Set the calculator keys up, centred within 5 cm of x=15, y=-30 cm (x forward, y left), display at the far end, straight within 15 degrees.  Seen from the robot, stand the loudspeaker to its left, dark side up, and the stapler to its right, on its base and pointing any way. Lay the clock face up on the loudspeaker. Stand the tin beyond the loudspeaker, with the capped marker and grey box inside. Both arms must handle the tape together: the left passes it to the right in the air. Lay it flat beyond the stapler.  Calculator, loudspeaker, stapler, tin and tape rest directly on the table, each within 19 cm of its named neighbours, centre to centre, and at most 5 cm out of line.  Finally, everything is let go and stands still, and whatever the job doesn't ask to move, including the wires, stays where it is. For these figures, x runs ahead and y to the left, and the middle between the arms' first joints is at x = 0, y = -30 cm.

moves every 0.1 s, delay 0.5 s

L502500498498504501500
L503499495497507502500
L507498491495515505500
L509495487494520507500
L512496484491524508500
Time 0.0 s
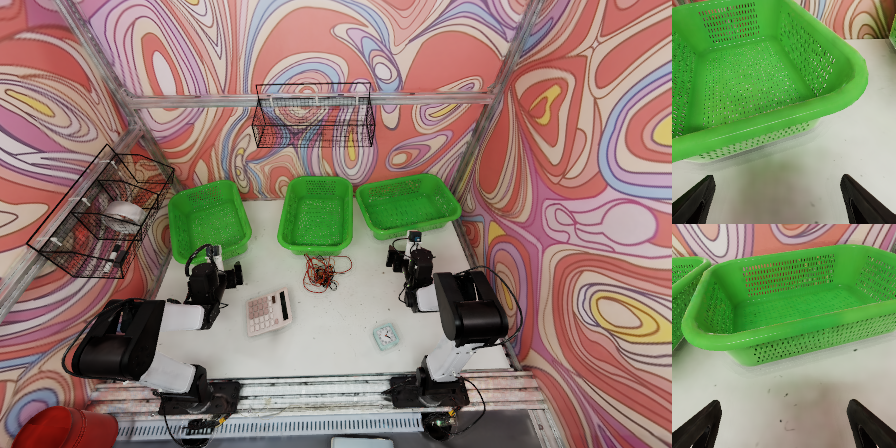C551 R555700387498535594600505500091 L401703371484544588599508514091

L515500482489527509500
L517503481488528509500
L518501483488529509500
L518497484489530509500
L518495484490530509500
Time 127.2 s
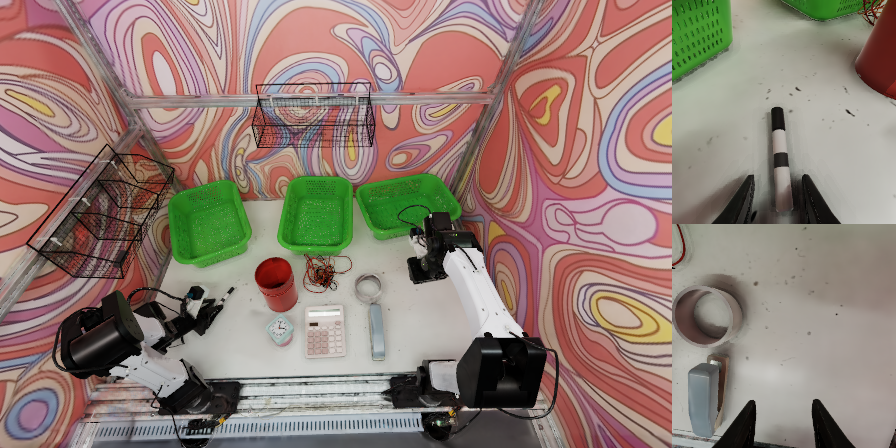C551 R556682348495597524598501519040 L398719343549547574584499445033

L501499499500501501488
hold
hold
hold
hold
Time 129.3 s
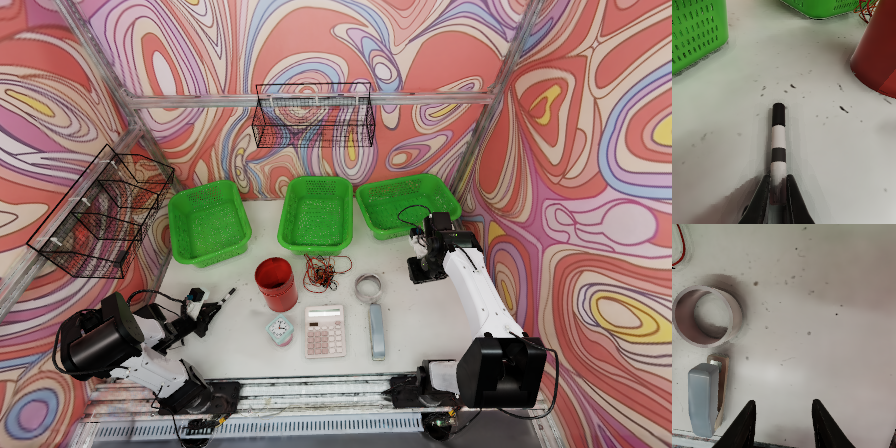C551 R556682348495597524598501519040 L399719342549548573583499445010

L520460478464492506490
L519463474462491507490
L519463473463491509490
L518462474465491511490
L524471476467491511490
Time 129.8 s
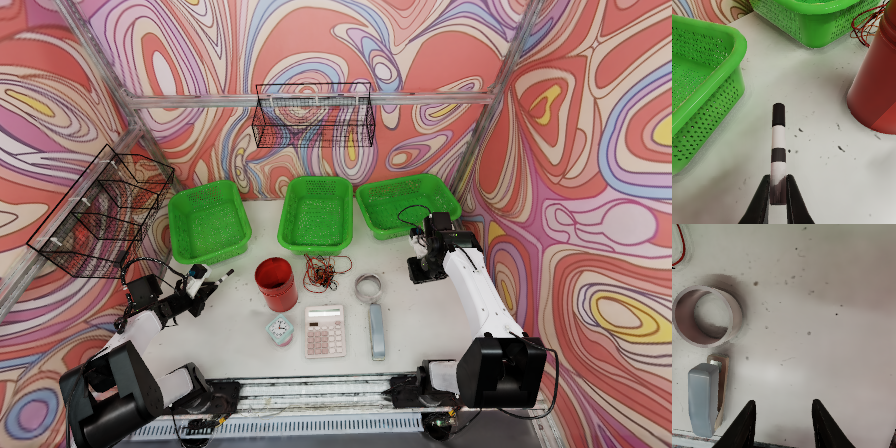C551 R556682348495597524598501519040 L402694349543556571580514441010

L529480477469490512490
L533492478473490510490
L532498482478488510490
L528501487483488509490
L528501492486488508490
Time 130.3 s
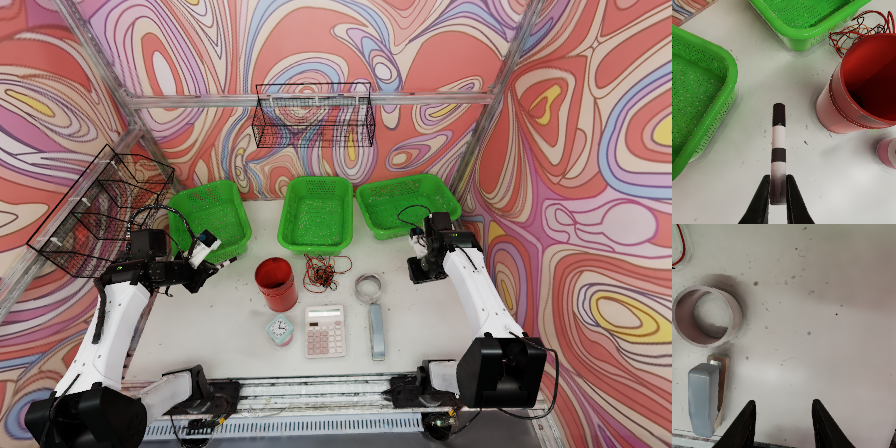C551 R556682348495597524598501519040 L412669348533579551579506439010

L527500496489489507490
L524501497491489506490
L520502498493490505490
L515502498494491505490
L508503500496493504490
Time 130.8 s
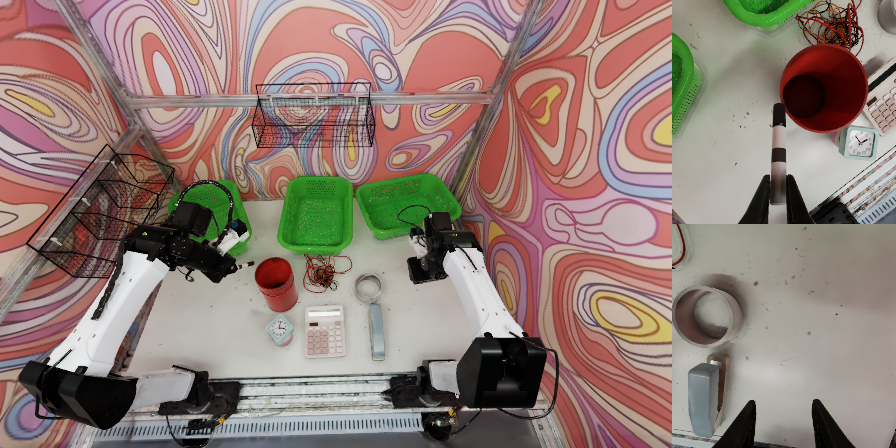C551 R556682348495597524598501519040 L429662343523593530580500440010

L507503500497494504490
L507503500497495504490
L510502501497497504490
L510503501497497503490
L509504501497497503490
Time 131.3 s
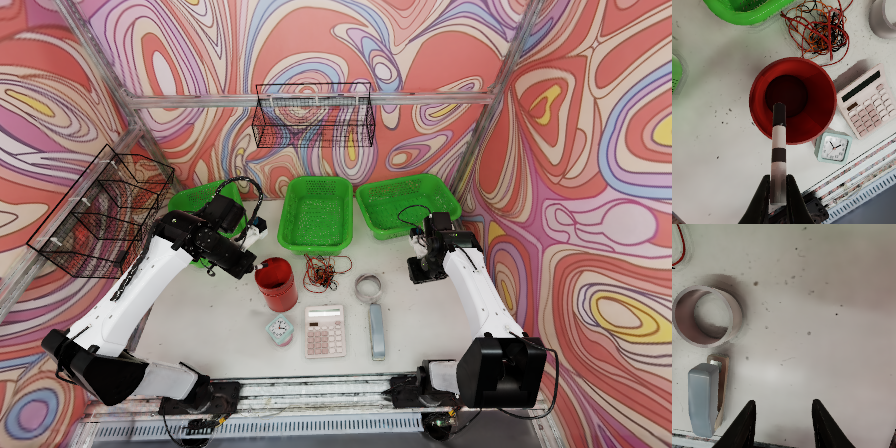C551 R556682348495597524598501519040 L440660342518596523583498445010

L508504500497497504490
L508503501498497504490
L505503501498497503490
L502504501498497503490
L501504501498497503490
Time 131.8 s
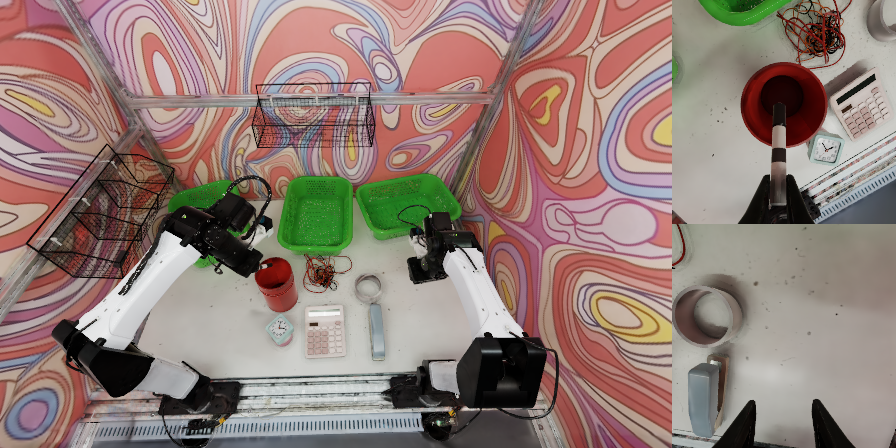C551 R556682348495597524598501519040 L443660342516596522585498447010

L501505501499498503490
L501505502499498503490
L501505501499498503490
L501505501
L500503501
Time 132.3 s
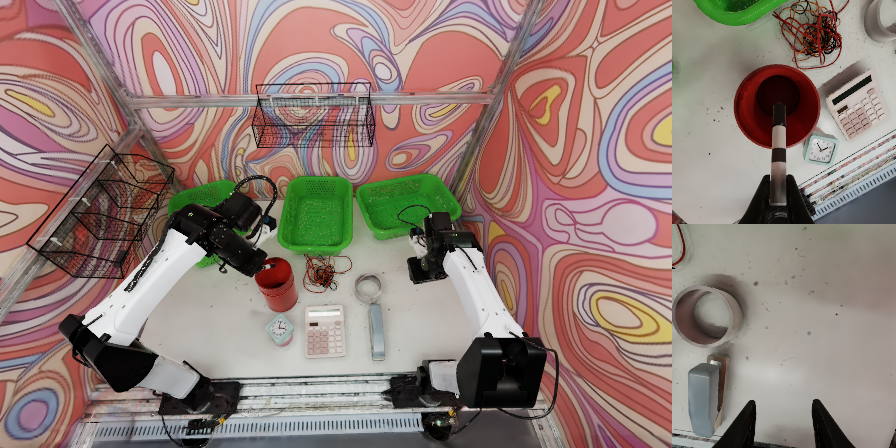C551 R556682348495597524598501519040 L445659342515597520585498448010

hold
hold
hold
hold
L500509501
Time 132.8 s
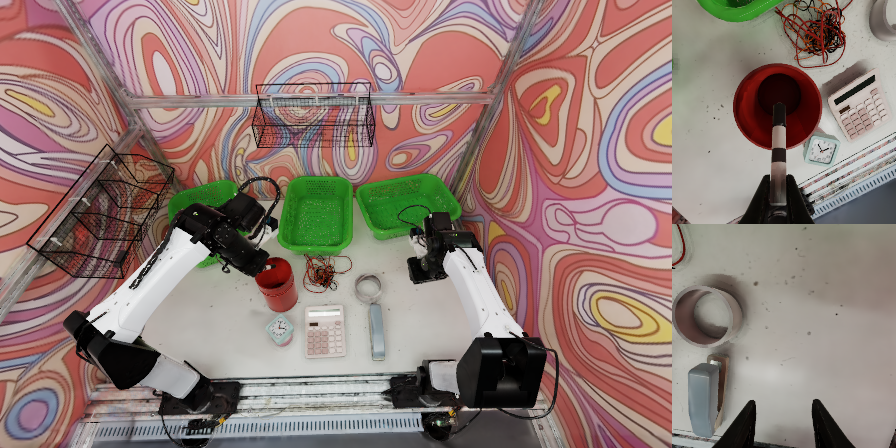C551 R556682348495597524598501519040 L446661342512597519586499449010

L500520502499501500490
L503533506495501503490
L507539512492501505490
L509536516492500505490
L509540517490500505490
L508539515490500505490
L507532513492500504490
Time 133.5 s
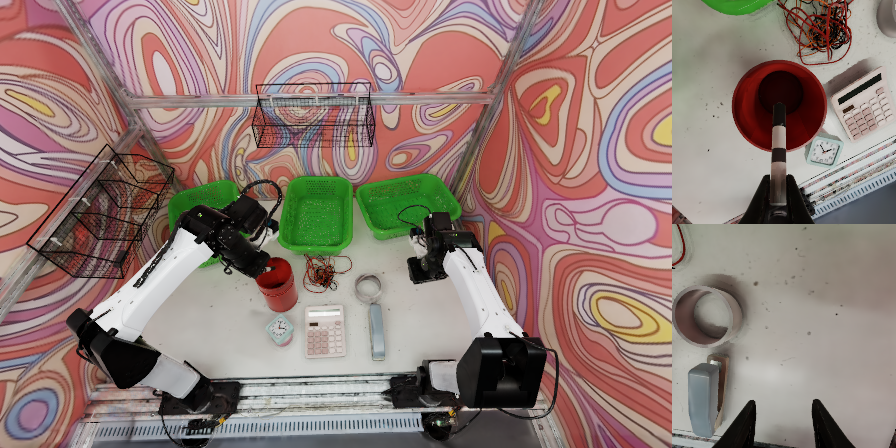C551 R556682348495597524598501519040 L445664342510598517587500450010

L507531511495500502490
L505527509
L503525507499500499490
L501523504
L501523503
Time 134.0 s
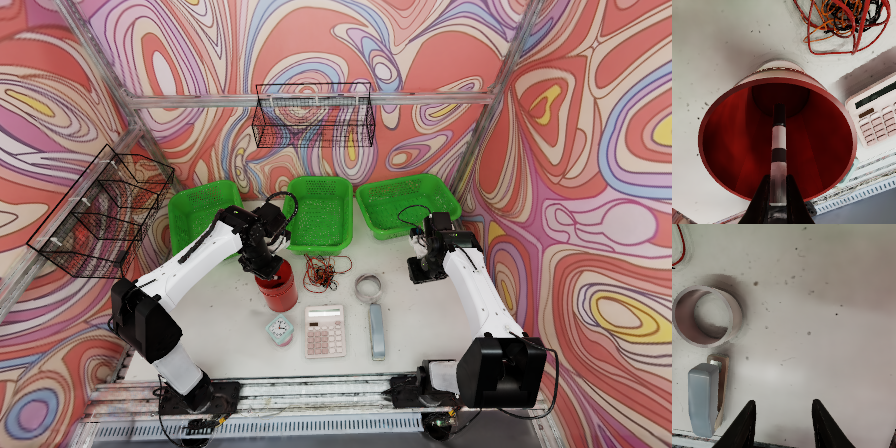C551 R556682348495597524598501519040 L448680346501600502587500450010

L501521501
L500520500
L500519500
L500518500
L499516500
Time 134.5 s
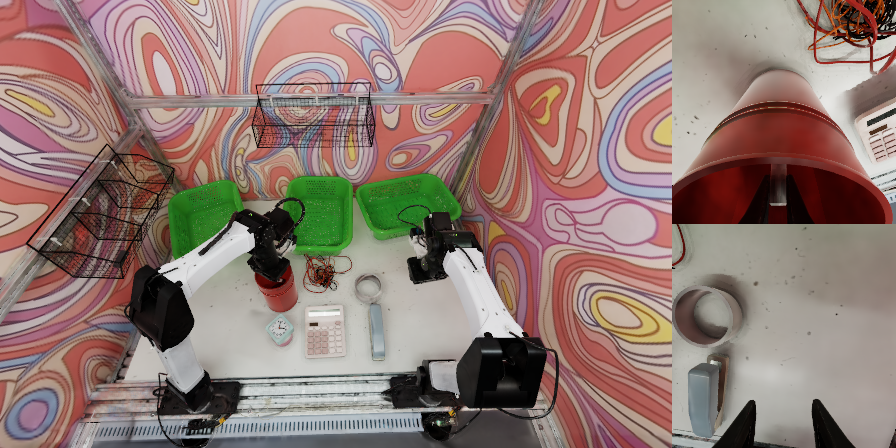C551 R556682348495597524598501519040 L450689349500600500587500450010

L499516499
L498516498
L498514497
L498511497
L498508498
